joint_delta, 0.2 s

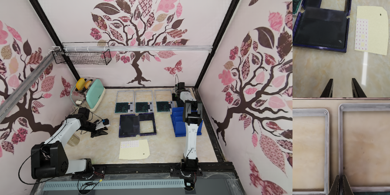R joints -5 139 109 -29 -4 -4, 584 -341 17, 51 2 -86, 1 -100 -1, 5. L joints 5 78 49 -59 37 83, 226 219 112, 10 -60 -80, -98 -18 2, 29. Camera -127 -62 892, 64 0 -77, -2 -100 -1

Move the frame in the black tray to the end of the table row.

R500501498501496499495 L500500500500500500499
